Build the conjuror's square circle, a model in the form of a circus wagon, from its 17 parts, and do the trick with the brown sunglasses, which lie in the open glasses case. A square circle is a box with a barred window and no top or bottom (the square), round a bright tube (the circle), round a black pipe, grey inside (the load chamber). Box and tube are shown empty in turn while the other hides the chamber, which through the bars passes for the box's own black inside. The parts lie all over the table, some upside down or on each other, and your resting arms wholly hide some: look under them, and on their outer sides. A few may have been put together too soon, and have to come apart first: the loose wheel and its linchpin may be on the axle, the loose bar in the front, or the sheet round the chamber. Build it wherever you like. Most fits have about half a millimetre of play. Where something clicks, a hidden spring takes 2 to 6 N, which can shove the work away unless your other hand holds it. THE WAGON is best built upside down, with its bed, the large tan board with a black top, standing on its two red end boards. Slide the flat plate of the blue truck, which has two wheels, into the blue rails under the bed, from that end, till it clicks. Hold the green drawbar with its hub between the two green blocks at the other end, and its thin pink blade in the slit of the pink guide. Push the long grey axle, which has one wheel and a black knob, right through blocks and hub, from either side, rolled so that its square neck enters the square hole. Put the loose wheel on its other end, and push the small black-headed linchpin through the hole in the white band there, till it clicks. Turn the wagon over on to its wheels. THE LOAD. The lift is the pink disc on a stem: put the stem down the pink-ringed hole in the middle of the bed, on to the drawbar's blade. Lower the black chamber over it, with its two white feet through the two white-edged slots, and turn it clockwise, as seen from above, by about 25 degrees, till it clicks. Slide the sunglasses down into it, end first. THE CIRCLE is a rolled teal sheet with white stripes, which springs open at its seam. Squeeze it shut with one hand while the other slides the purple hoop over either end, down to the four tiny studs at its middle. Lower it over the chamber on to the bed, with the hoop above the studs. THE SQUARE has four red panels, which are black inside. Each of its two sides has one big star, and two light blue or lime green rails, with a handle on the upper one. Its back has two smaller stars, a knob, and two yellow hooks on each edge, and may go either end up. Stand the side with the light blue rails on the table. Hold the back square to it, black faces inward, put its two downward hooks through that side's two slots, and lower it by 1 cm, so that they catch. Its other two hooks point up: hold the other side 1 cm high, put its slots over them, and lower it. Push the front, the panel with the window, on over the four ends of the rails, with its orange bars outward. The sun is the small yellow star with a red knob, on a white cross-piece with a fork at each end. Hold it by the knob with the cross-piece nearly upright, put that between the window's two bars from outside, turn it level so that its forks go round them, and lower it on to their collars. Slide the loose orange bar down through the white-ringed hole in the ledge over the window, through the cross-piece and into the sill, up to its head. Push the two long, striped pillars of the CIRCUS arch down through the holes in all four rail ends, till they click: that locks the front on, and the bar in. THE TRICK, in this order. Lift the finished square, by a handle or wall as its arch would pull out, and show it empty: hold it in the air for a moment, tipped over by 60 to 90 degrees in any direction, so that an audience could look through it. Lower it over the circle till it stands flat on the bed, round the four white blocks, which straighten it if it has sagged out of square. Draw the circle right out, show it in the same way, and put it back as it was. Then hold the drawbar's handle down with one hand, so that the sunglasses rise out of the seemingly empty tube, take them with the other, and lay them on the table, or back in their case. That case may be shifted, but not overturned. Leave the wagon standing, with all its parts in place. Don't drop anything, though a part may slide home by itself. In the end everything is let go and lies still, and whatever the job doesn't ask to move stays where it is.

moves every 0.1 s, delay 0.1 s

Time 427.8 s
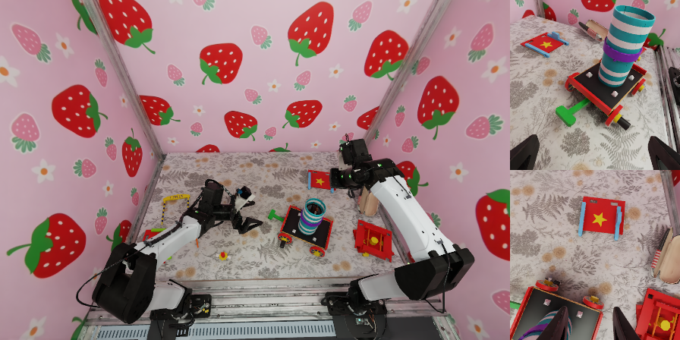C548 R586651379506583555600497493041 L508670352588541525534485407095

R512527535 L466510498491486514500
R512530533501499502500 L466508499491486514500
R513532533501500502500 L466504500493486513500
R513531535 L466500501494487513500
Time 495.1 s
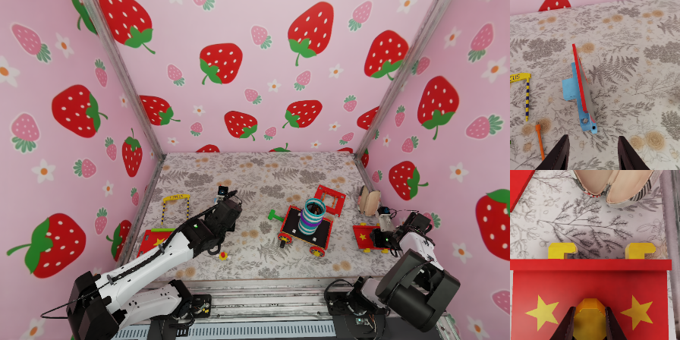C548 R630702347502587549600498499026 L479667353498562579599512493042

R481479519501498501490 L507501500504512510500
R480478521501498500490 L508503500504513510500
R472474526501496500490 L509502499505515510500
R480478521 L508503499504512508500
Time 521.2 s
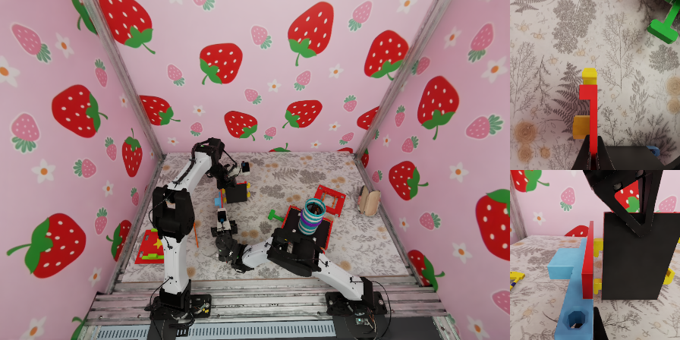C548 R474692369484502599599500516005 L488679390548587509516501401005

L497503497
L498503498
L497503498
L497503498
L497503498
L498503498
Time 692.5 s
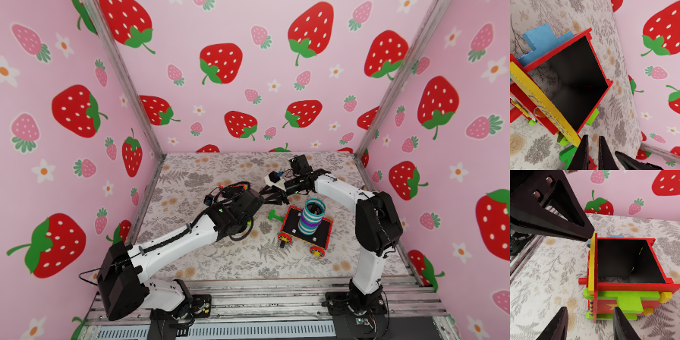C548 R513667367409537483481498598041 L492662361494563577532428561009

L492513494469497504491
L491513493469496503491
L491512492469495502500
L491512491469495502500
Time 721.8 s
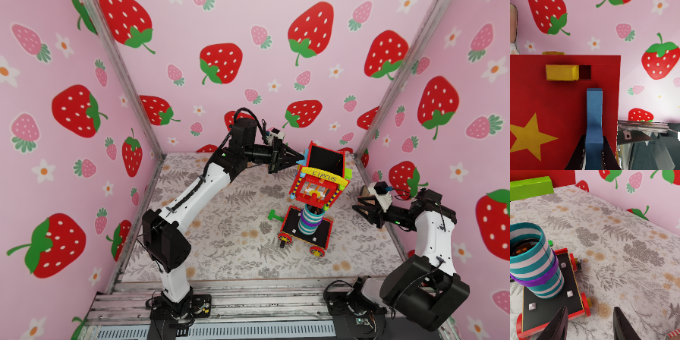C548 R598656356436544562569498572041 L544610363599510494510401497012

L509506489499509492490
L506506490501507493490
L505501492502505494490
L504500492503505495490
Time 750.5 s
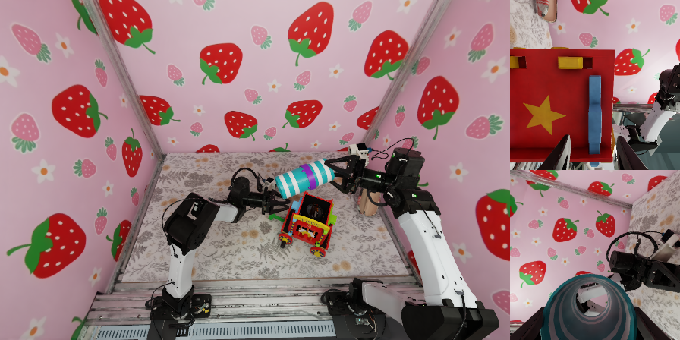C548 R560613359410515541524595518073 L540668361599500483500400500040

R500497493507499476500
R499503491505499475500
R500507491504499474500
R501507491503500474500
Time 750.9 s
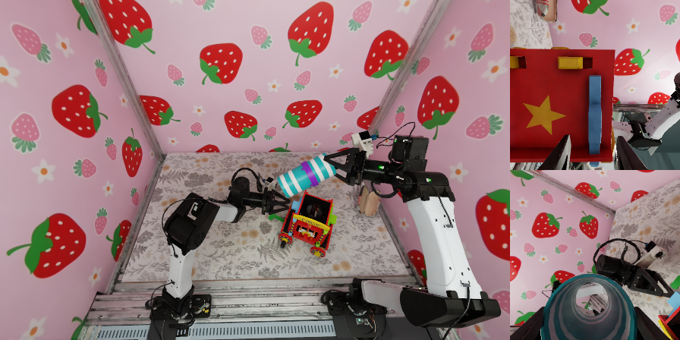C548 R560609359415530544544586527073 L540668361599500483500400500040

R502506492504500473500
R503505492504500473500
R504505492504500473500
R505506493504501473500
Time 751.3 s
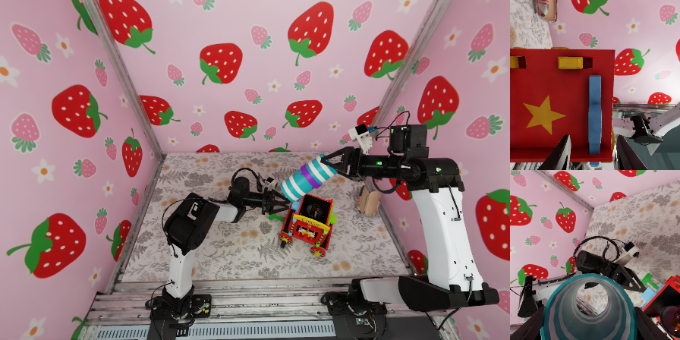C548 R559608358425547547564570532073 L540668361599500483500400500040

R506507493504501473500
R507508494504501473500
R508508495504502473500
R509511496504502473500
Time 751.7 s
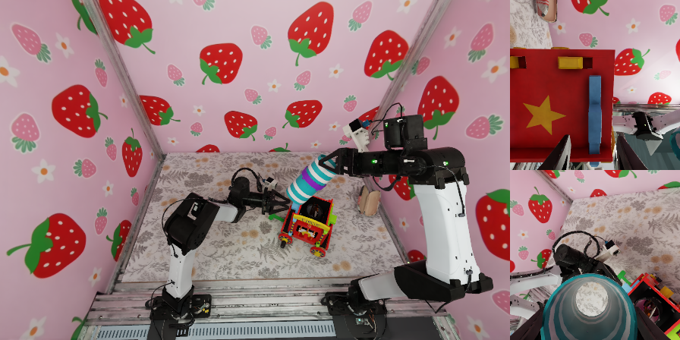C548 R559607357438561550579549537073 L540668361599500483500400500040

R509512496505503473500
R510515497505503473500
R511516498506503475500
R511513501505503480500
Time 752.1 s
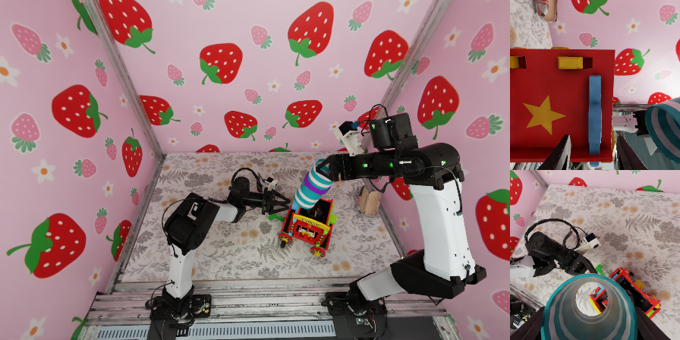C548 R559611355455571553588526540073 L540668361599500483500400500040

R511511502505504483500
R509509501505503486500
R507508499504502487500
R507506499505502488500
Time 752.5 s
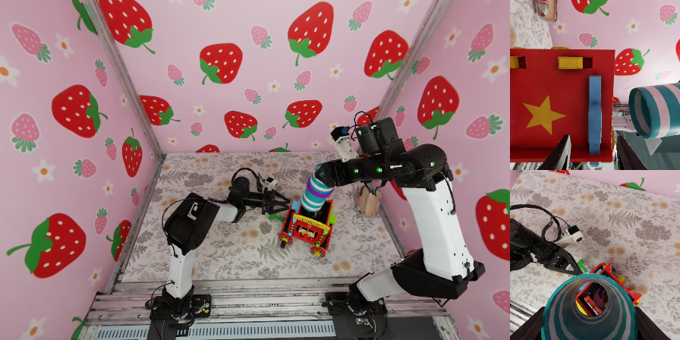C548 R560616355469577555592509539073 L540668361599500483500400500040

R506503500506502489500
R506502500505502492500
R505498501504502496500
R505495502504501498500
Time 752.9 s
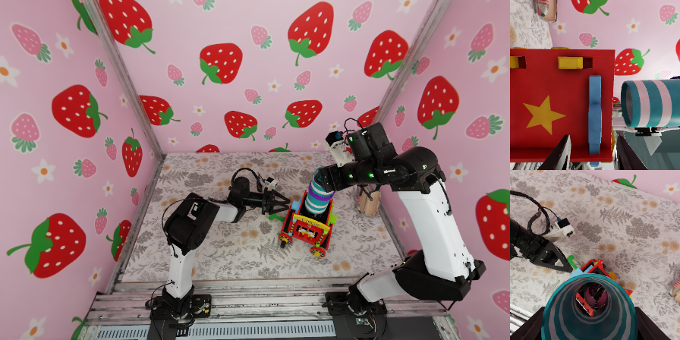C548 R561618355475578557592501539073 L540668361599500483500400500040

R503495501503501499500
R503495500503500499500
R503495500503501500500
R502495500
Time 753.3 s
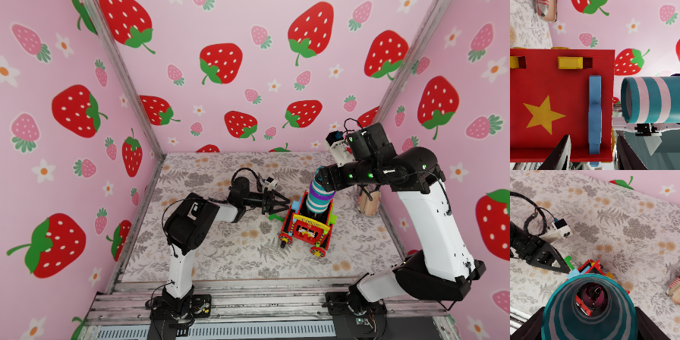C548 R561618355476578558592499539073 L540668361599500483500400500040

R501497499
hold
hold
R499502500
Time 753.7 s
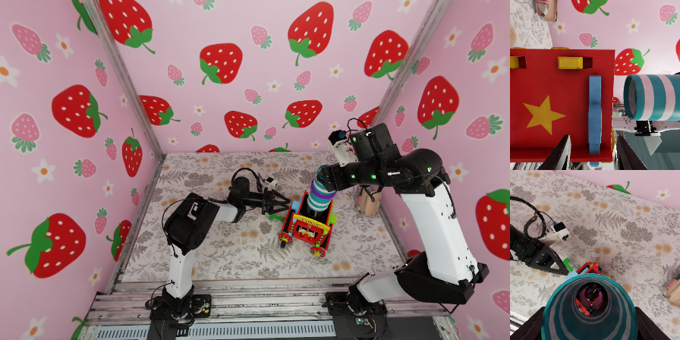C548 R562616355477576560592498538073 L540668361599500483500400500040

R499501500
hold
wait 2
R500503500
R500506499
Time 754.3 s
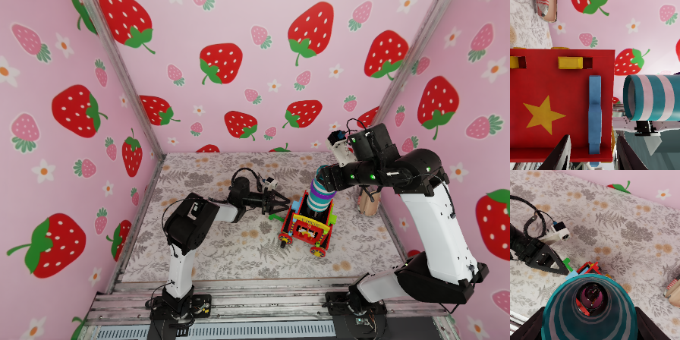C548 R562617355477576560592498538073 L540668361599500483500400500040

R500506499
R501505499500501501500
R500503499
R500502499
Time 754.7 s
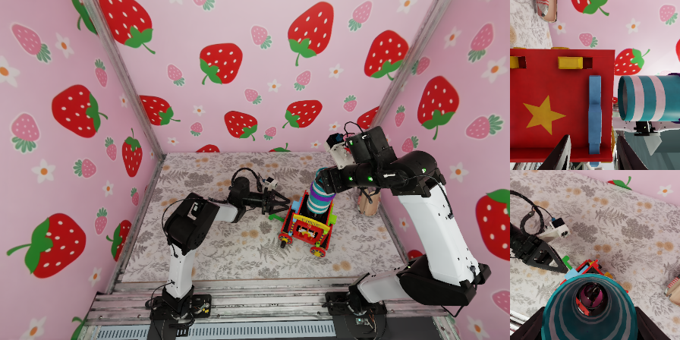C548 R562620355477578559592498538073 L540668361599500483500400500040

hold
hold
hold
hold
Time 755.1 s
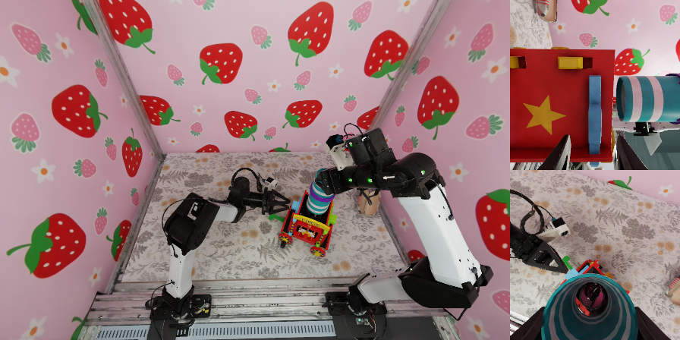C548 R562620355477577559592498538073 L540668361599500483500400500040

hold
hold
hold
hold
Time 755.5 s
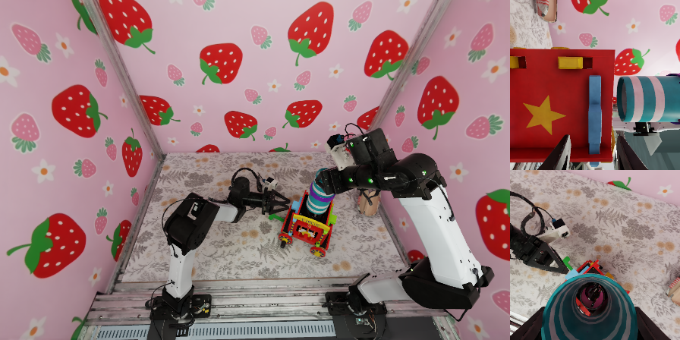C548 R562620355477577560593499537073 L540668361599500483500400500040

hold
R500507500500502500500
R499512501500503499500
R500516501500505499500
R500514503501506500500
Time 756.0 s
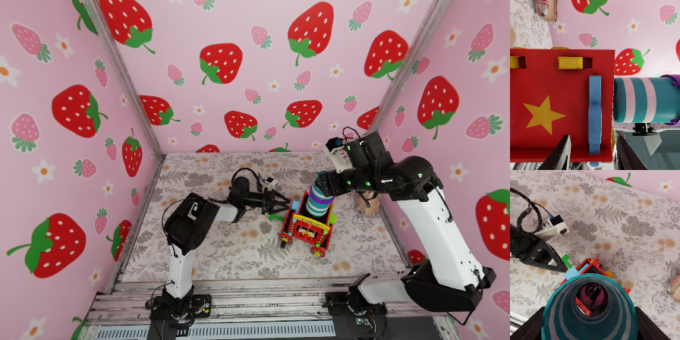C548 R562624354479578559593498536073 L540668361599500483500400500040

R501508503502505501500
R501506503502505502500
R501505503502505502500
R500506503502505501500
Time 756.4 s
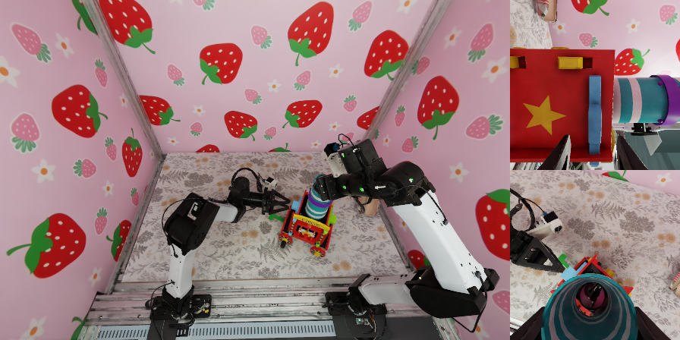C548 R562627354481578560595498532073 L540668361599500483500400500040

R500504503501504500500
R500505503501504500500
R501506503500504500500
R501509502500504500500
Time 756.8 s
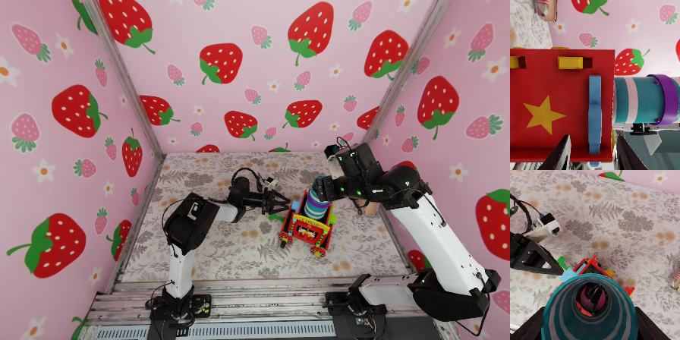C548 R562629354483577561596499529073 L540668361599500483500400500040

R502507501501504500500
R502504501501503500500
hold
R501498502
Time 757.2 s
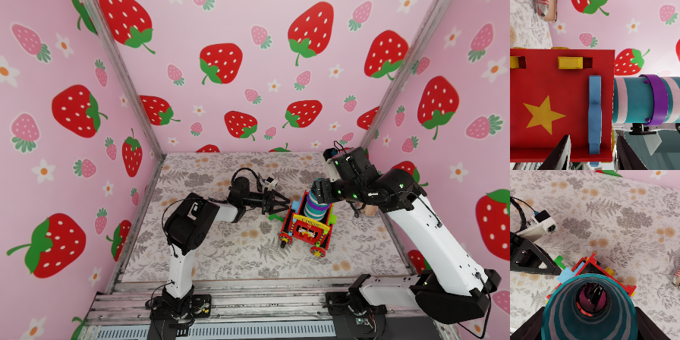C548 R562632354485577561597499526073 L540668361599500483500400500040

hold
hold
hold
hold
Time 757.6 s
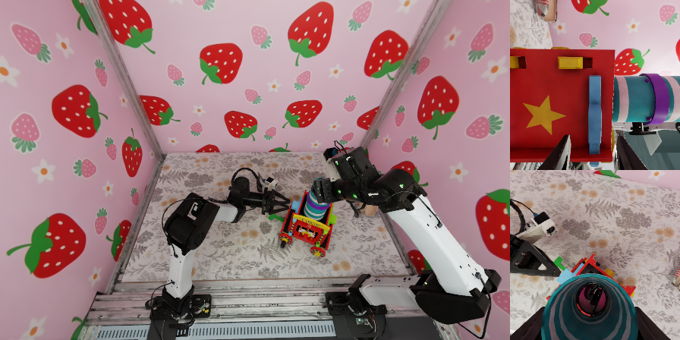C548 R562632355485577562597499525073 L540668361599500483500400500040

hold
hold
R499513500500504500500
R499526500500507501500
R500538500499510501500
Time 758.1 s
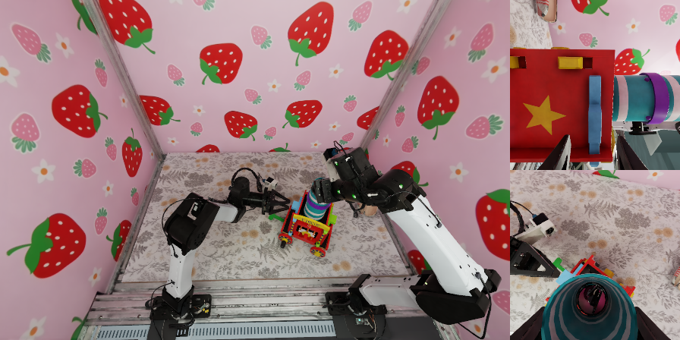C548 R562635355487577562597498523073 L540668361599500483500400500040

R502539501500513501500
R501533502501514502500
R501528502502513502500
R502523502502511502500
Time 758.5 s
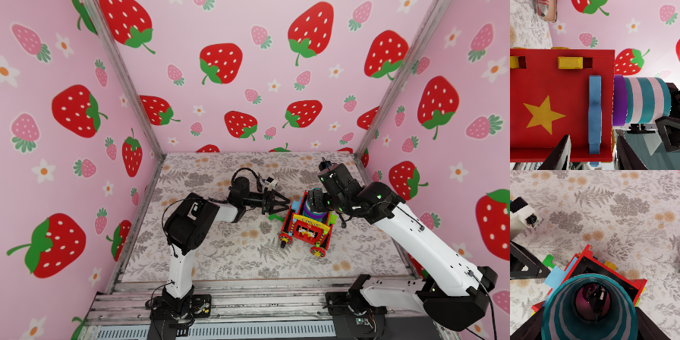C548 R562646354494578562599497513073 L540668361599500483500400500040

R503514502502508502500
R503510501502507502500
R503509501502506502500
R503512500501506501500
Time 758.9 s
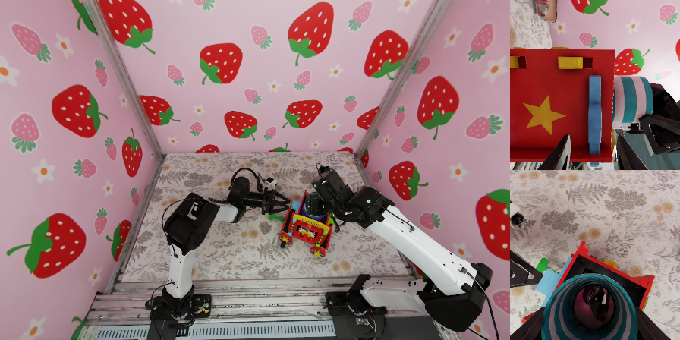C548 R562652355498577563600499505073 L540668361599500483500400500040

R503512500501505500500
R502511500501504500500
R502510500501504500500
R503510499501504500500
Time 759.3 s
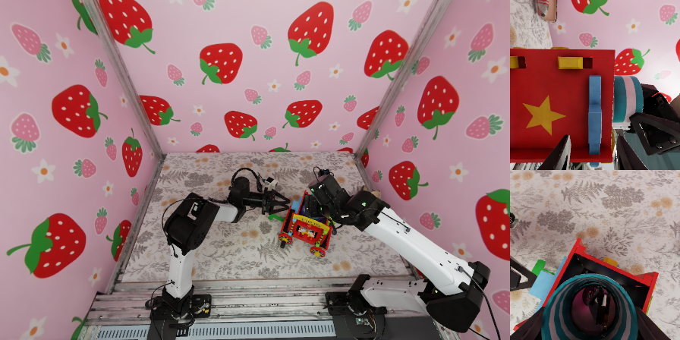C548 R562655355500577563600499502073 L540668361599500483500400500040

R503508499501504500500
R502506499
R502503499
R502502500
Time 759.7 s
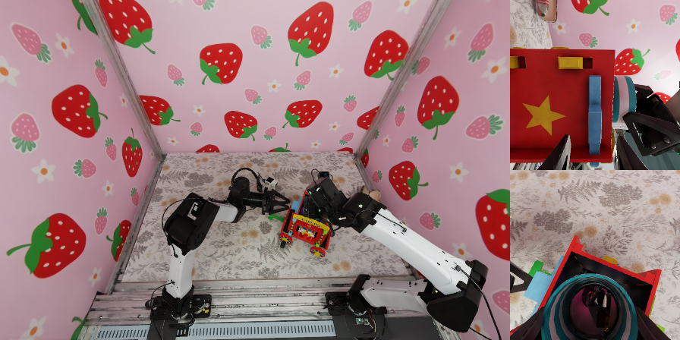C548 R562657355501577564600499499073 L540668361599500483500400500040

R502502499
R502503499
R502503499
R502502499
R502500500
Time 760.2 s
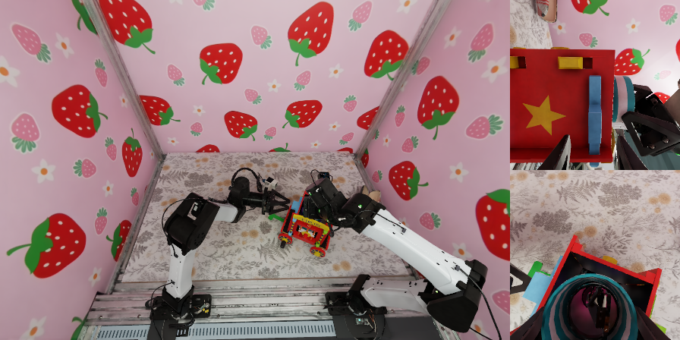C548 R562658355502577564600500498073 L540668361599500483500400500040

R502500500
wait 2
R501501499
R500503499
R500505499499500499500
R500508499
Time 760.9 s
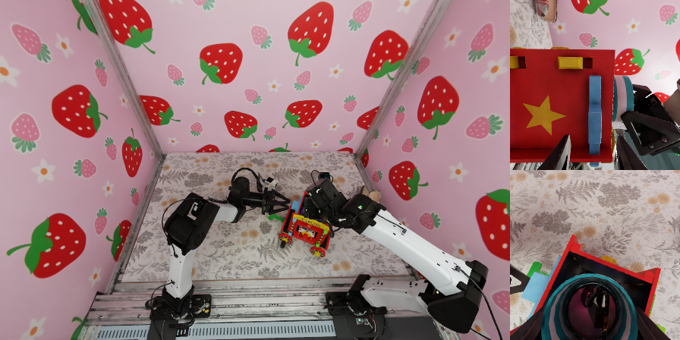C548 R563658355502577564600499498073 L540668361599500483500400500040

R500506499
R500507500
R500506500499501500500
R500505500
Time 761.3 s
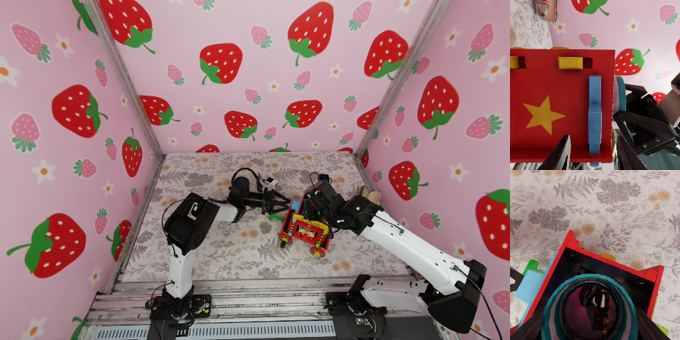C548 R563660354503577564600498498073 L540668361599500483500400500040

R500502501
R500500501500500500500
hold
hold
hold
